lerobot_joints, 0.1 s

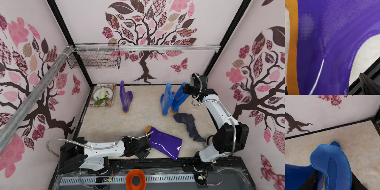R joints 2 91 83 -33 -1 15, 459 -283 251, 76 5 -65, -11 -97 -20, 47. L joints -74 75 36 -31 -10 -25, 103 62 42, 27 -28 -92, -72 -69 -1, 95. Camera -123 60 882, 64 -1 -77, -2 -100 0
{"right_j1.pos": 1.9, "right_j2.pos": 91.1, "right_j3.pos": 83.5, "right_j4.pos": -32.6, "right_j5.pos": -1.2, "right_j6.pos": 14.5, "right_grip.pos": 49, "left_j1.pos": -74.4, "left_j2.pos": 75.0, "left_j3.pos": 36.2, "left_j4.pos": -31.2, "left_j5.pos": -9.6, "left_j6.pos": -25.4, "left_grip.pos": 99}

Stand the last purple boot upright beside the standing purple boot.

{"right_j1.pos": 2.4, "right_j2.pos": 90.7, "right_j3.pos": 81.3, "right_j4.pos": -29.5, "right_j5.pos": -1.8, "right_j6.pos": 14.7, "right_grip.pos": 2, "left_j1.pos": -73.2, "left_j2.pos": 77.6, "left_j3.pos": 35.4, "left_j4.pos": -25.9, "left_j5.pos": -9.4, "left_j6.pos": -24.3, "left_grip.pos": 99}
